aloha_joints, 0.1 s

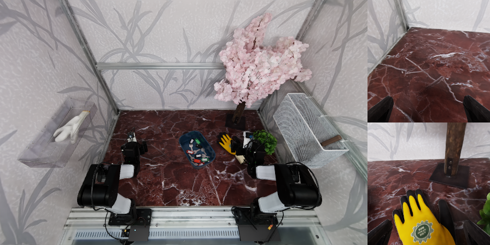R joints -2 86 19 46 -10 1, 380 -294 106, 93 12 -34, 10 -99 -8, 88. L joints 0 87 22 40 -17 -4, 378 342 97, 87 26 -41, 26 -96 -5, 88. Camera -123 45 894, 64 0 -77, 0 -100 0
[-0.002, 1.520, 0.386, 0.696, -0.288, -0.074, 1.00, -0.040, 1.505, 0.336, 0.810, -0.171, 0.018, 1.00]

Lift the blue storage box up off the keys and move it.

[-0.040, 1.500, 0.393, 0.654, -0.327, -0.106, 0.55, -0.040, 1.505, 0.336, 0.810, -0.171, 0.018, 1.00]
